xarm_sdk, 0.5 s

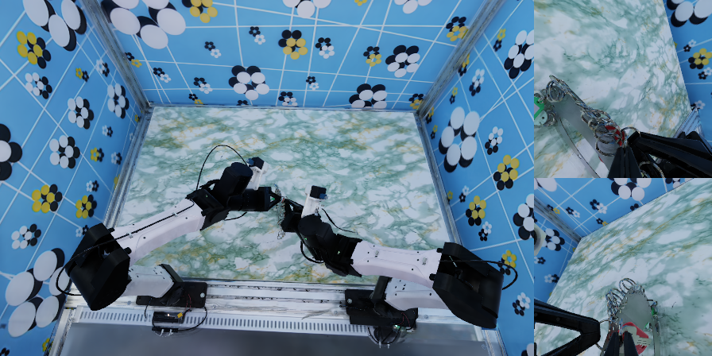R 243 -26 146, 82 46 -34, 20 -79 -58, 3. L 251 8 158, 32 -74 -59, -29 -67 68, 1. Camera -115 12 918, 50 3 -87, 5 -100 -1
right.set_servo_cartesian([243.1, -26.3, 146.2, -120.1, -47.9, -37.7])
right.set_gripper_position(31)
left.set_servo_cartesian([251.2, 7.6, 157.5, 130.6, -25.7, 3.1])
left.set_gripper_position(13)

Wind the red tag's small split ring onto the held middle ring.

right.set_servo_cartesian([245.5, -26.9, 150.8, -118.9, -48.1, -39.7])
right.set_gripper_position(0)
left.set_servo_cartesian([251.9, 9.2, 156.2, 131.4, -25.4, 3.2])
left.set_gripper_position(0)
